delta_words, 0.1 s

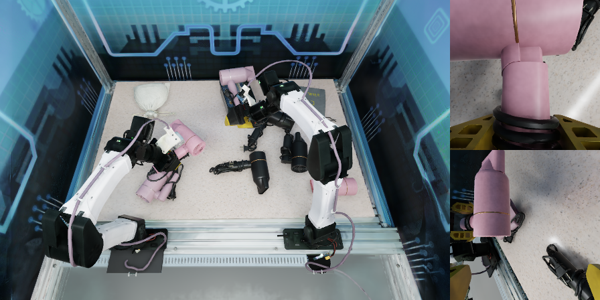R 31 747 533, -80 59 -9, 50 75 42, 89. L -186 792 421, 43 85 31, 65 -5 -76, 42. Camera 943, 0 87 50, 100 0 0

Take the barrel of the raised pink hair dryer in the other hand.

R left 34 up 12 near 9 tipnear 6 ccw 3 tipleft 2 open 1 L right 24 up 15 near 2 tipaway 8 cw 4 tipright 2 close 42
